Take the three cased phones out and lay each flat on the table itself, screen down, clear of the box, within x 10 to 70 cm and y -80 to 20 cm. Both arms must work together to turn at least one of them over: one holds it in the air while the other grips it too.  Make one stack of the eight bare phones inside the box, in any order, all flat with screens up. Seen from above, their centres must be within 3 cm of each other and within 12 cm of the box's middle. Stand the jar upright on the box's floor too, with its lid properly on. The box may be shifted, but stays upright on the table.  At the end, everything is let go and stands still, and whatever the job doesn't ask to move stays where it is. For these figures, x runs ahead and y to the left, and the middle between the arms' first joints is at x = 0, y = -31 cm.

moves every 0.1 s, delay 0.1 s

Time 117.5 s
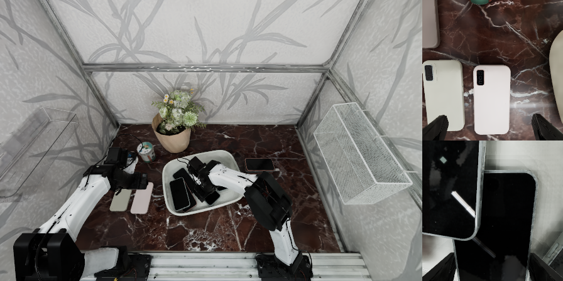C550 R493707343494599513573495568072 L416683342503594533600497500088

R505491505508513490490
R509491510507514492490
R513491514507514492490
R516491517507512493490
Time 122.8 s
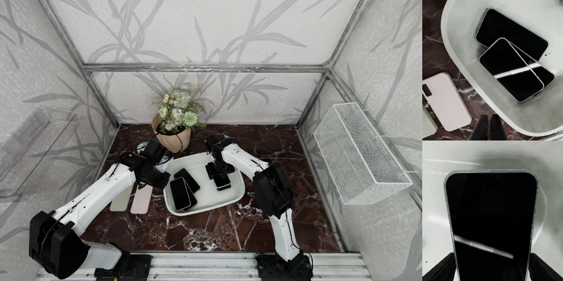C550 R509699361498600510595499532072 L452679338511598517590497457003

R504522496496500497490 L523546501497511504500
R504520496496500497517 L510538502499507503500
R503513497497500498517 L504529503500505503500
R502505499499500499513 L502517504501503502500
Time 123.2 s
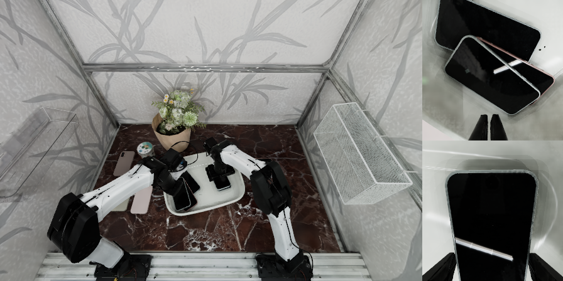C550 R510704360500600506595498532087 L458690338510599513587497450003

R501502499 L501511502500503502500
R502502499 L499509500
R502502498 L498509498499502503500
R502496499 L498509498498501503500
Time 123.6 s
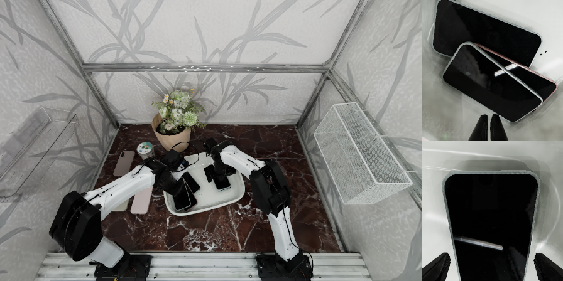C550 R510704360500600507595498532087 L459691339511598515586498449003

R501490499 L498509497498501503500
R501474499 L497508497498501502500
R500458501 L498505498
R499444502 L499502499
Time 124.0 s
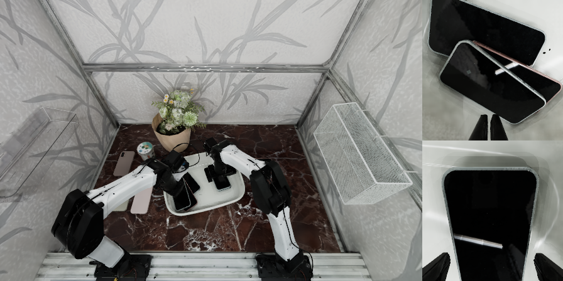C550 R510702360500600506595498532087 L459693338510599513585499448003

R501438500
R509436497499494500500
R517436496497488499500
R541447501494474500500
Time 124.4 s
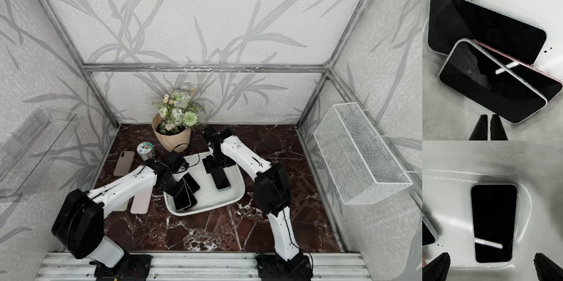C550 R508683363498600509593499536087 L458693338509599513585499448003

R562459506492463502500
R581481510491454503500
R583491510493448505500
R574499511498443509500
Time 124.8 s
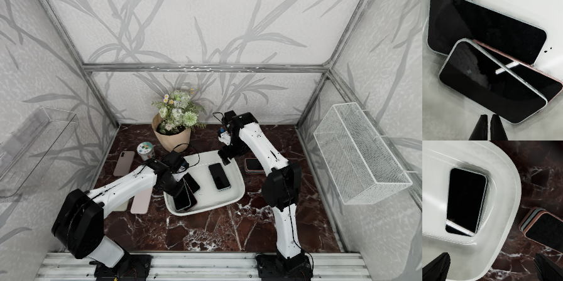C550 R532675370495600501578503563087 L458693338509599513585499448003

R567505512501440513500
R562515513504440514500
R558525514506441515500
R544533512507448514500
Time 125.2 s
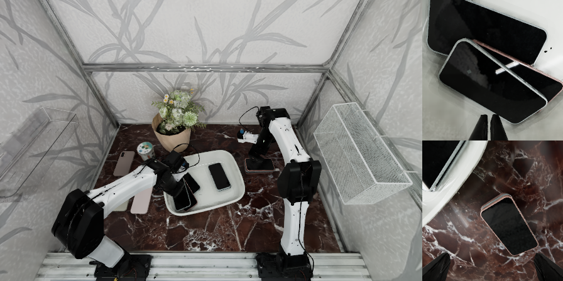C550 R557678375485599498538508592087 L458693338509599513585499448003

R531537511508454513500
R513529507508465511500
R500521506508473510500
R494509504506483508500
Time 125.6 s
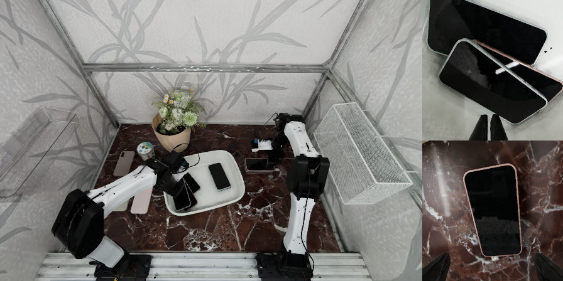C550 R567689377479598496506506600087 L458693338509599513585499448003

R494502502504490506500
R494498501502495505500
R495498498500497505500
R496498497499498504500
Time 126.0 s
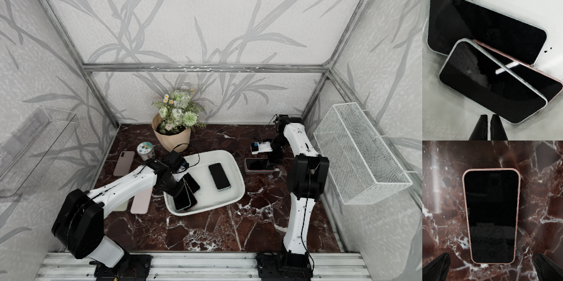C550 R566691378476597498495501600087 L458693338509599513585499448003

R496498497499499504500
R497498497499499503500
R498499497
R499499497
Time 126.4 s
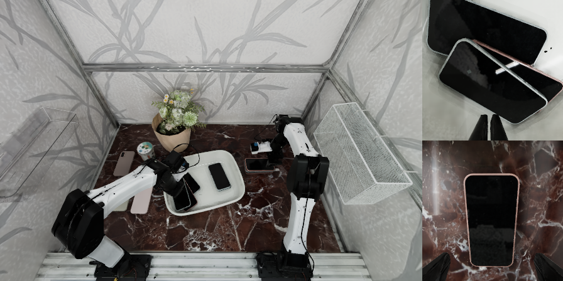C550 R565690378474596498493500600087 L458693338509599513585499448003

R500500497
R501500498
hold
hold
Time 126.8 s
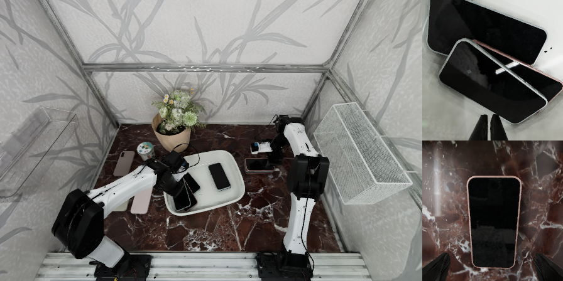C550 R565690377473596497494501600087 L459693338509599513585499448003

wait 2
R497504500 L502505501
R495508501501501500500 L505510503
R489517503 L508518504500501500500
R486522506504502501500 L510523505500502500500
R486519509506502500500 L508523503
R487515510506501500500 L505520503
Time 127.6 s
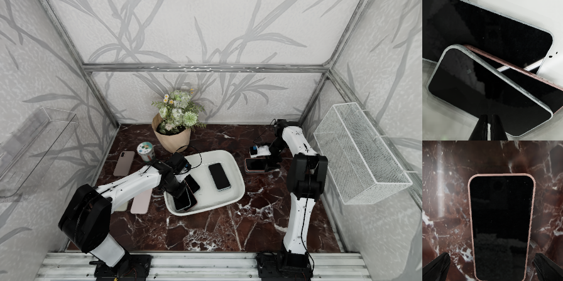C550 R564697375472596494494505600087 L460699339509599512585499447003

R491502514508501500500 L503515503
R494497512507501500500 L503513502
R495496508505501500500 L503510502
R495496506504500500500 L502510502
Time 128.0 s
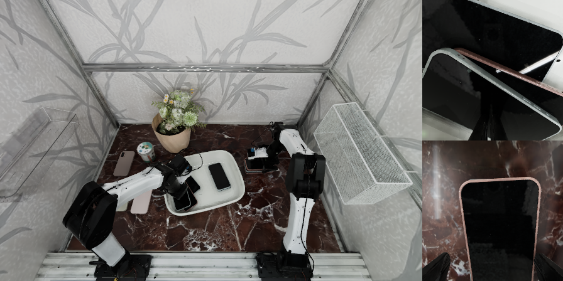C550 R562700377472596497495502600087 L461702339509599512584499447003

R495496505503500499500 L502510502
R495496505503500499500 L502510502
R495496504503500499500 L502510501
R497496503 L502510501
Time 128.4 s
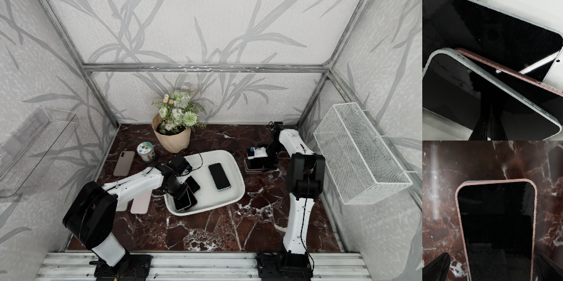C550 R561701377472596498495501600087 L461702339509599512584499447003

R500494502 L502510501
R503493502 L502510501
R503493502 L502510501
R503494502 L502510501
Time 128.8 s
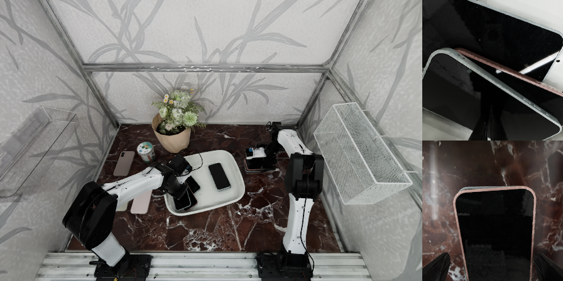C550 R561700378472596499495500600087 L461702339509599512584499447003

R503497501 L502510501
R503499501 L502510501
R502499501 L502510501
L502510501
L502510501
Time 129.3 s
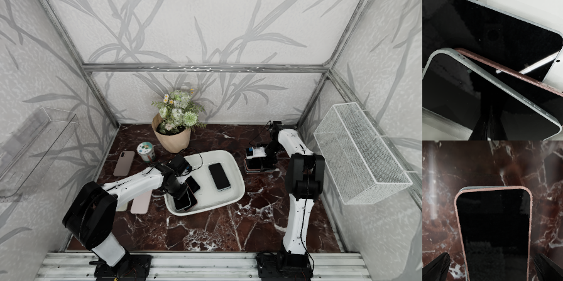C550 R561700378472596499495499600087 L461702339509599512584499447003

L502510501
L502510501
L502510501
L502510501
R500503500 L506511502
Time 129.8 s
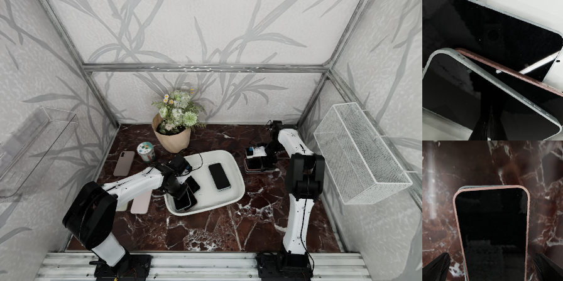C550 R561699378473596500495499600087 L461702339509599512584499447003

R499506501 L509512503
R499509501 L514514505
R498511502 L518516506
R498514500 L522516508
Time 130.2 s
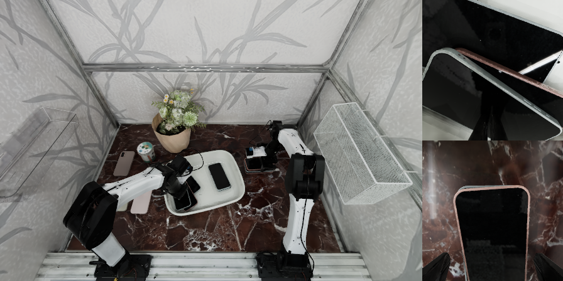C550 R561699378473596500495498600087 L462702340508599513584500446003

R500500500 L500500500500500500500
R500500500500500500500 L500500500
L497501498
L498501497
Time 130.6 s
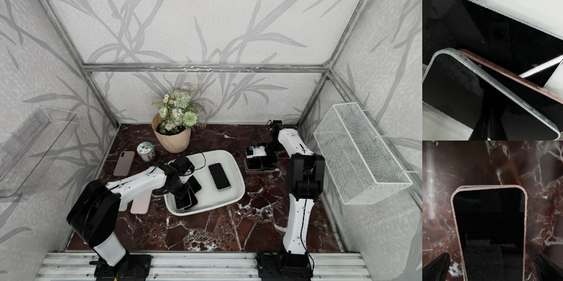C550 R561699379473596501495498600087 L463702340507599513584501446003

L498501497
R497519497 L498497497
R495537493498500500500 L498493497
R495535493 L498483497
R495523499 L498472497
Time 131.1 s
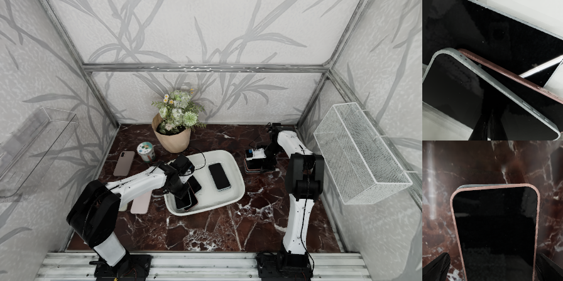C550 R561705376473596499495500600087 L463702340507599513584501446003

R496512503 L499462499
R496511501 L501454500
R496511499 L500460500
R496511498 L498468497
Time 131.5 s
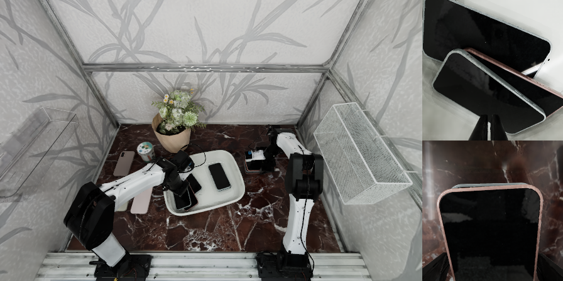C550 R561705378473596501495498600087 L463693341508599514584501446003

R497511498 L497480495
R498509497 L497486496
R499508498 L499487498
R500507497 L500487500
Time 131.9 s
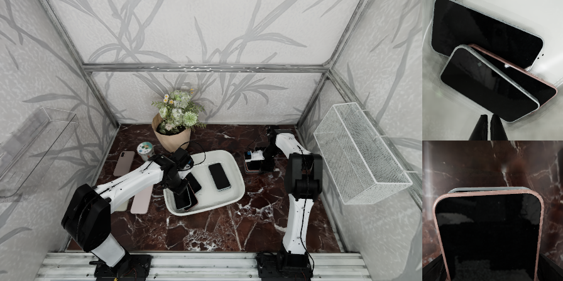C550 R560706378473596501495498600087 L462691340506599512584501446003

R500505498 L501486501
R500502499 L501486501502500498500
L501488502502500498500
L501492501
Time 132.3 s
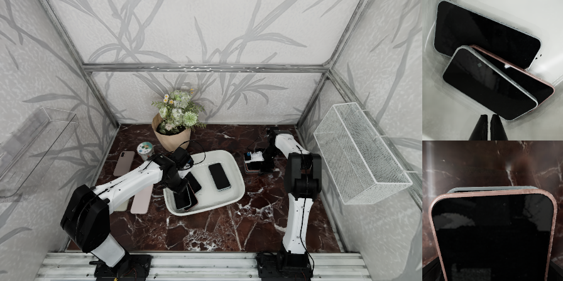C550 R560708377473596499495499600087 L463688340507599513584501446003

L500497500
hold
hold
hold
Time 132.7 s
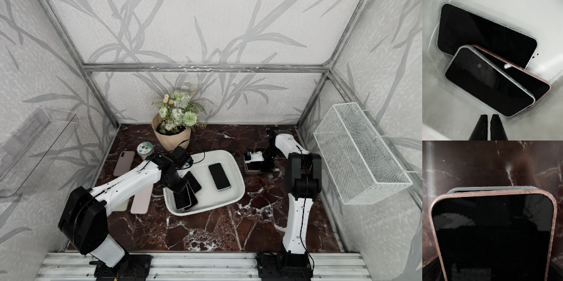C550 R560708377473596499495499600087 L462688340507599513584501446003

hold
L501506501499501501500
L501511501497501502500
L501522502493501503500
L501533503489501505500
L500539502490501505500
L500538499493501504500
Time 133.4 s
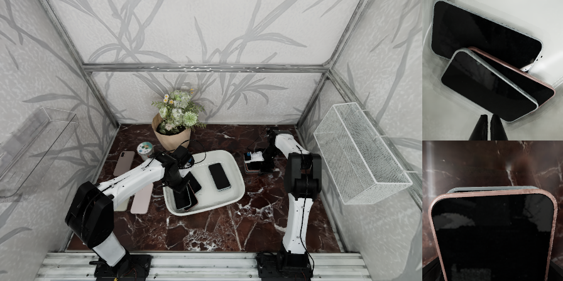C550 R560708377473596499495500600087 L463692341505600508584500446003

L500530499496501502500
L500529498
L499528496497500502500
L498527495497500502500
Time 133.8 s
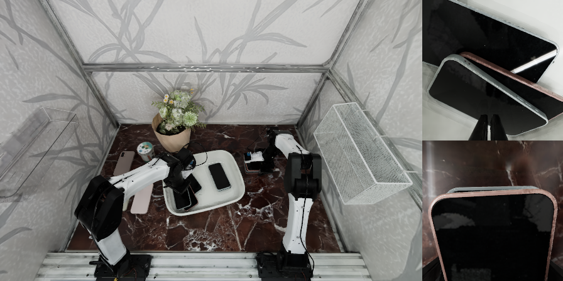C550 R560708377473596499495500600087 L463698342504600505584499445003

L498522496497500502500
L498518496
L498516495497500502500
L497515494497500502500
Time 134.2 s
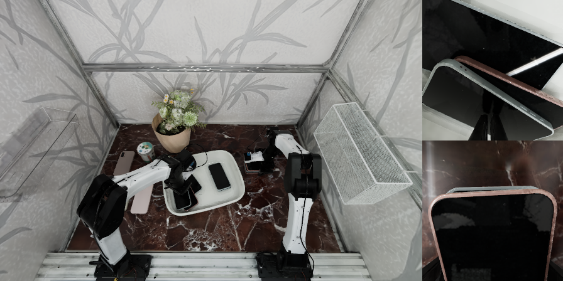C550 R560708377473596499495499600087 L464701342504600505584499445003

L497515494497500502500
L496515493497500502500
L497513494497500502500
L497511495497500502500
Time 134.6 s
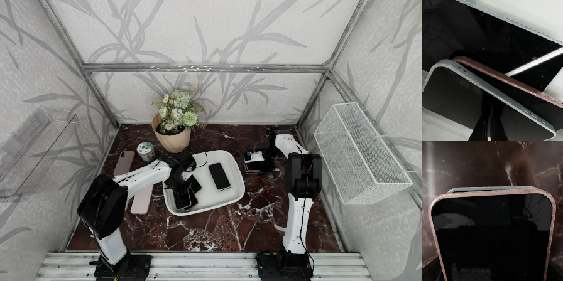C550 R560708377473596499495499600087 L463701342504600505584499445003

L497511495497500502500
L497511495497500502500
L497511495497500502500
L497511495497500502500
L497511495497500502500
L497511495497500502500
L497511495497500502500
L497511495497500502500
L497511495497500502500
L504511497497500502500
L510511498497500502500
L518512501497500502500
L526513505
L531513506
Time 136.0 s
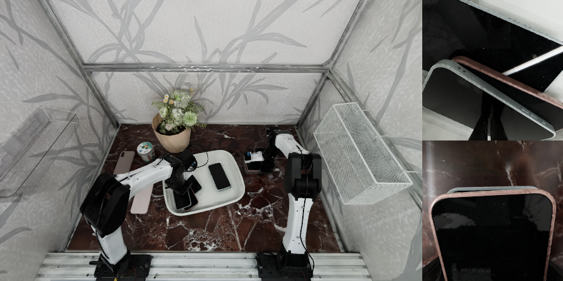C550 R560708377473596499495499600087 L464701342501600503584501446003

L536513508501501497500
L538514508501501495500
L540514509501501494500
L541513510501500493500
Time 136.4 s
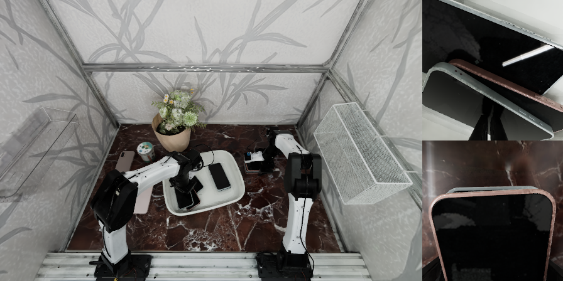C550 R560708377473596499495499600087 L468701343495600502584505446003

L542512510502500492500
L533499507502501491500
L524486505502501491500
L514474502505501489500
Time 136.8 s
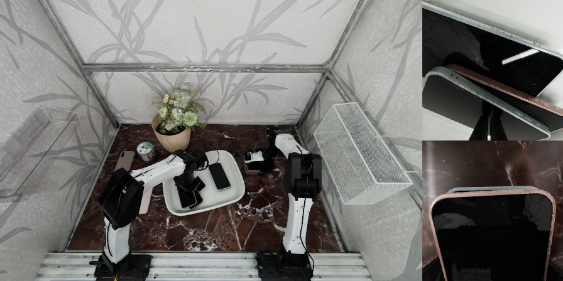C550 R560708377473596499495499600087 L471701344495600501584505446003

L506462501509501488500
L500457500511501488500
L494453500513501489500
L497465503510501492500
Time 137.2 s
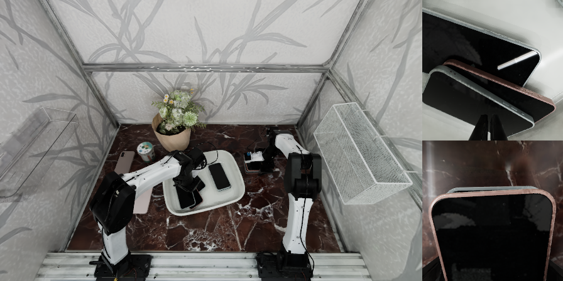C550 R560708377473596499495499600087 L472694342505600507584500446003

L498478504507501495500
L502486504504501497500
L502488502503501498500
L502488503503500498500
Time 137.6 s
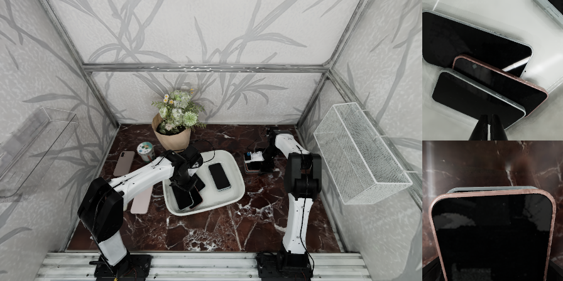C550 R560708377473596499495499600087 L471691343507599510584500446003

L502488503503500498500
L502488503503500498500
L502488503503500498500
L501489503503500498500
L501492502
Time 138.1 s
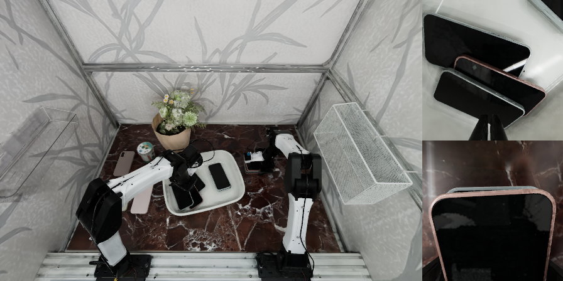C550 R560708377473596499495499600087 L471690343508599511584499446003

L501496502
hold
hold
hold
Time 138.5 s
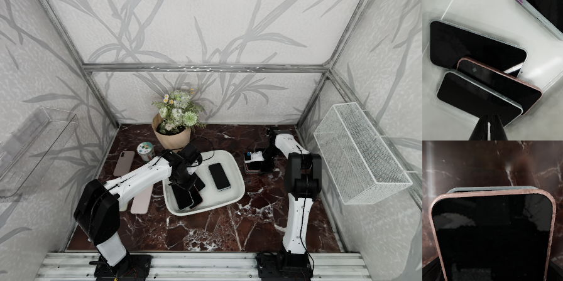C550 R560708377473596499495499600087 L472688343509599513584499446003

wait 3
L496506498498501501500
L493511497496501502500
L485522494493502505500
L479533491489502507500
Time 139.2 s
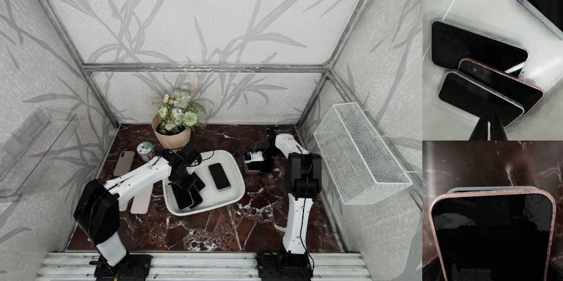C550 R560708377473596499495499600087 L470688344509599513584499445003

L481541489489502507500
L486545488490502506500
L493540489493502504500
L498534494496501502500
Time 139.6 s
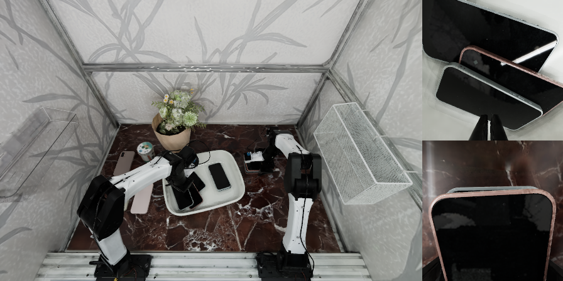C550 R560708377473596499495499600087 L465697342503600505583500444003

L500528497
L500527497
L499522496
L499518495497501501500
